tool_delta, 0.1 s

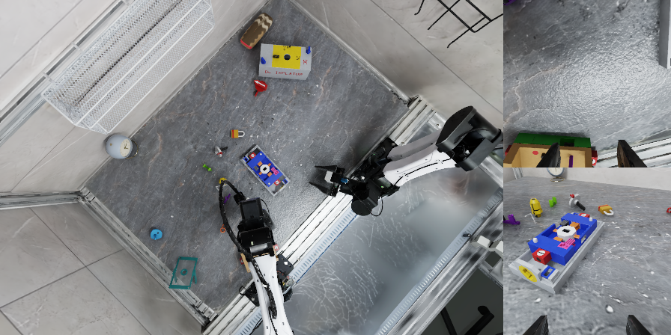R 229 856 34, -89 32 33, 35 0 94, 60. L 13 817 -123, 0 100 3, 86 -2 52, 44. Camera 928, 0 100 7, 100 0 0

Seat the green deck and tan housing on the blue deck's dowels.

R500500500500500500499 L441449504501495515493
